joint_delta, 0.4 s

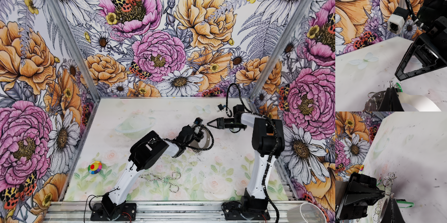R joints -7 126 83 -34 -70 -18, 441 -195 84, 19 92 -35, 48 -39 -78, 1. L joints -47 136 75 52 -3 -1, 425 -148 84, 70 -69 -15, -70 -71 0, 2. Camera -138 58 886, 65 0 -76, 0 -100 0

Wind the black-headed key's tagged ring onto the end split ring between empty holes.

R493531526454461537499 L497514499530496500498
